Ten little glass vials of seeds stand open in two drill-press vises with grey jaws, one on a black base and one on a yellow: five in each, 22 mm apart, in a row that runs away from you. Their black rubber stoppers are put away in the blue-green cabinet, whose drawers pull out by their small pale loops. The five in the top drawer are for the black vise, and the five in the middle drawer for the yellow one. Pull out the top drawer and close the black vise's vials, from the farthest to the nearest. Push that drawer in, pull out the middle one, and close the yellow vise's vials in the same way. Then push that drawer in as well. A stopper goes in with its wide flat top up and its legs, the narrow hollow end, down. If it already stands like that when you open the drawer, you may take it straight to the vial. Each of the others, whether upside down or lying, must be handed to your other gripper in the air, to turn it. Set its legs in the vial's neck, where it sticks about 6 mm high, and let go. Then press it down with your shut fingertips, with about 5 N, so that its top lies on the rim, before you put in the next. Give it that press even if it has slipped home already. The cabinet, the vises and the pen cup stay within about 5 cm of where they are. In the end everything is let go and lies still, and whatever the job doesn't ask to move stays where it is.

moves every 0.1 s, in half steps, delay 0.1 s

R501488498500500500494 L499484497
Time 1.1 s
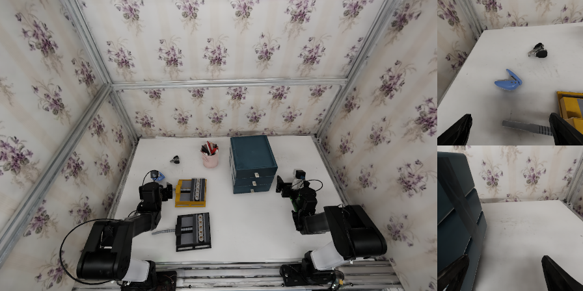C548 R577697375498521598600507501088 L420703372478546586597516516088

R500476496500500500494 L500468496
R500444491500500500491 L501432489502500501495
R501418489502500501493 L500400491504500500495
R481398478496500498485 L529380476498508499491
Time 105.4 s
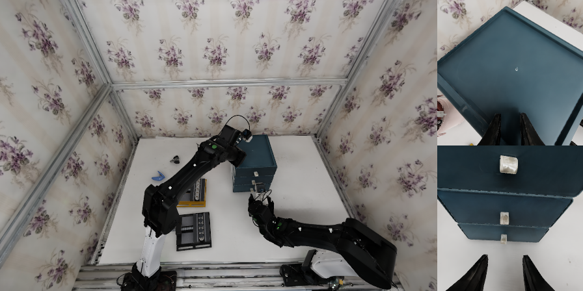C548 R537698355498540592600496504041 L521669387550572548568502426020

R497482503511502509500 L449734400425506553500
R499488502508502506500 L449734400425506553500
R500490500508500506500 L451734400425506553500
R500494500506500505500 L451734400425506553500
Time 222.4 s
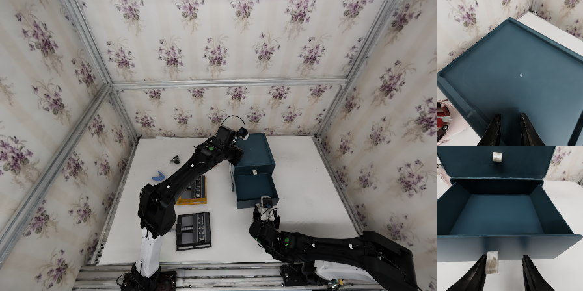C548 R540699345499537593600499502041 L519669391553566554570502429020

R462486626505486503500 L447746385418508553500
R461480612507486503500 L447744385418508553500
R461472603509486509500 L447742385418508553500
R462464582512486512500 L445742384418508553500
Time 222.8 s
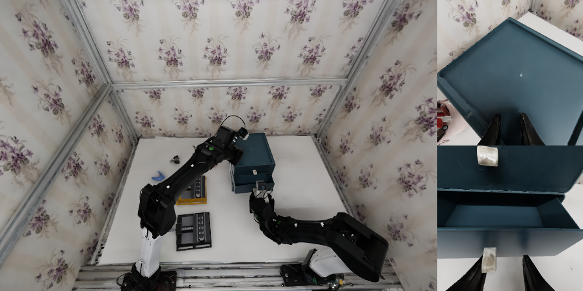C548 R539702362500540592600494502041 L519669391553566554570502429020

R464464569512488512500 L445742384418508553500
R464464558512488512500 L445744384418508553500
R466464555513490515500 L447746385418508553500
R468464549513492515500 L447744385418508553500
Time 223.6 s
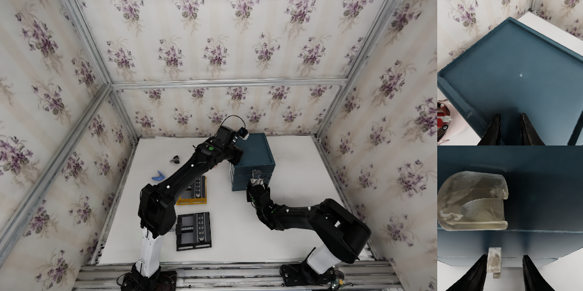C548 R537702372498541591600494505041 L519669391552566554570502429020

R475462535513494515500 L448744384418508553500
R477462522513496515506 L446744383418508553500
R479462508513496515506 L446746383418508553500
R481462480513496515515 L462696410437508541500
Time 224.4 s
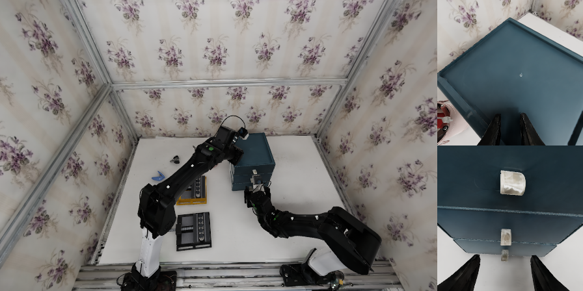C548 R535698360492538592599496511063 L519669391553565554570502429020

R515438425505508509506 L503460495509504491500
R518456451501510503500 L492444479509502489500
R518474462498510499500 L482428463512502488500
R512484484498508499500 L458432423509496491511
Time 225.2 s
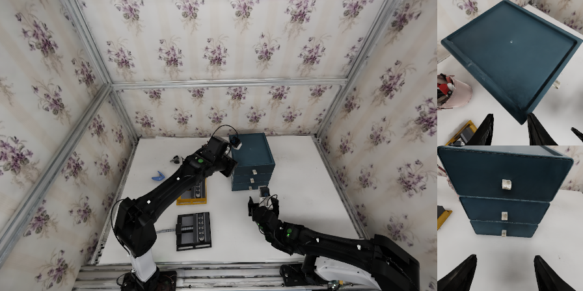C548 R538691347495538592600494508069 L507667370548569555574503433043

R488472508508502512500 L417468378500476496512
R490476507506502511500 L417472380501476494512
R491480505507500510500 L415476379500474496506
R493484506506500507500 L424476392500476496500
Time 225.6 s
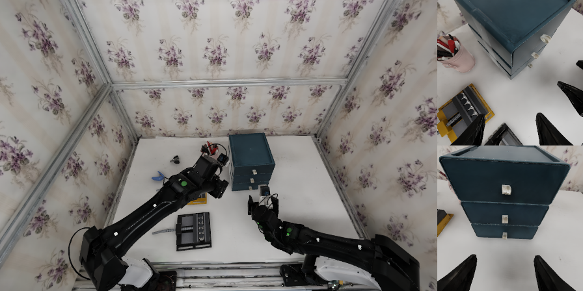C548 R537688348494536593600497507069 L493668349539573556580503440060

R497490503 L433478407500478496500
R497496501 L447484434501480494500
L457490449501484494500
L475486473502488492500
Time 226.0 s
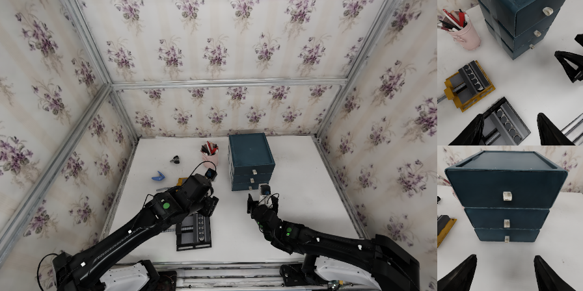C548 R537687348493534594600500507069 L484668336533575557585504447060

L490482489504492491500
L498476499507496490500
R501504498 L503474499508498488500
R503504499 L504474500508498488500
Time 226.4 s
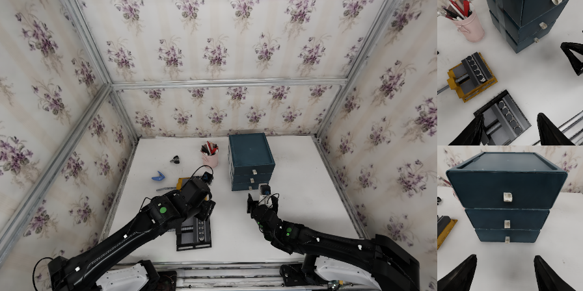C548 R537687348493534594600500507069 L482669334530577557586504449060

R503504499 L504474500508500488500
R503504499 L506474501508500488500
R503504499 L505480503507500490500
L507488503505500494500
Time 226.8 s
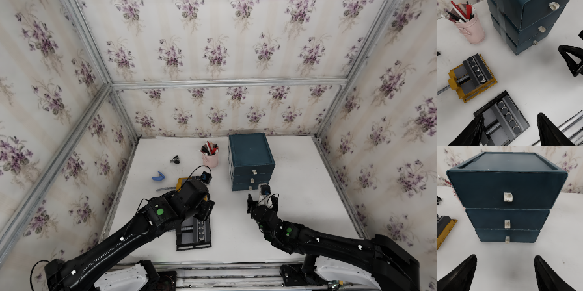C548 R537687348493534594600500507069 L482666334532574559587502450060

R503504499 L507496503
R503504499 L505500503
R503504499
R502504501
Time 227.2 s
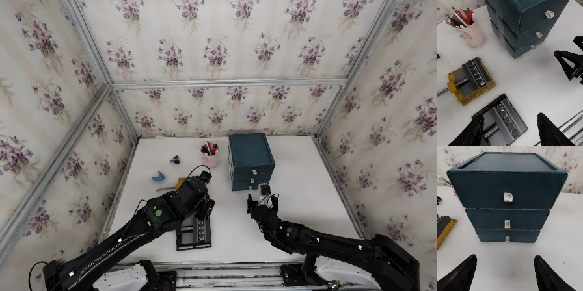C548 R537687348493534594600500507069 L483665334534573560586501450060

R502504501
R502504501
R500504500
R501504498
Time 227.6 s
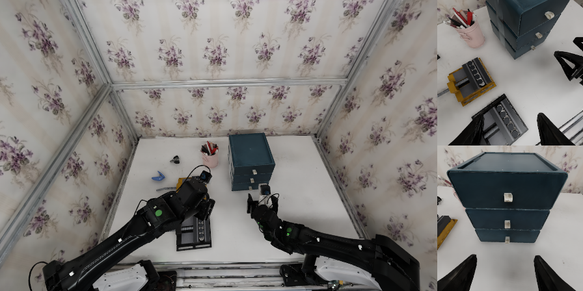C548 R537687348493534594600500507069 L483665334534572560587501450060

R501504498
R500504500
hold
hold
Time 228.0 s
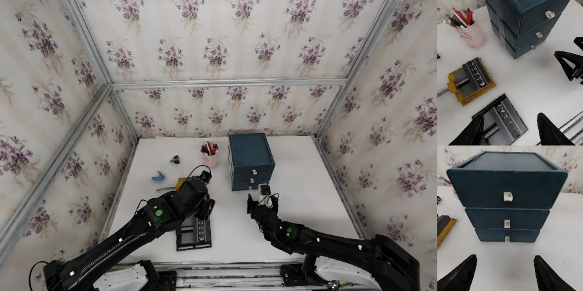C548 R537687348493534594600500507069 L483666334533573560587502450060

hold
hold
hold
hold
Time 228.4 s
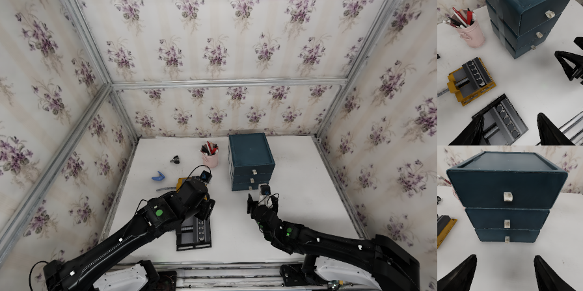C548 R537687348493534594600500507069 L483666334533573560587502450060

done
